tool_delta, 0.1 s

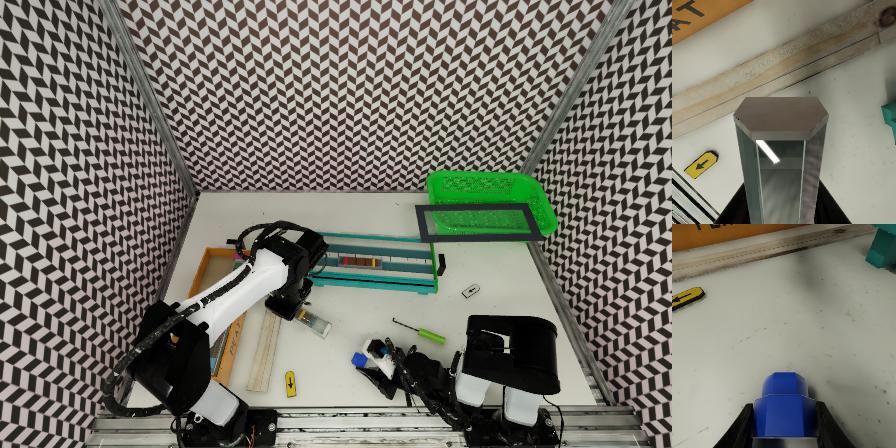R 77 863 268, -77 46 44, 49 0 87, 37. L -107 755 361, -11 99 8, 48 -1 88, 37. Camera 883, 0 77 63, 100 -1 0

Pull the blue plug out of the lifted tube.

R500500500500500500491 L500500500500500500488
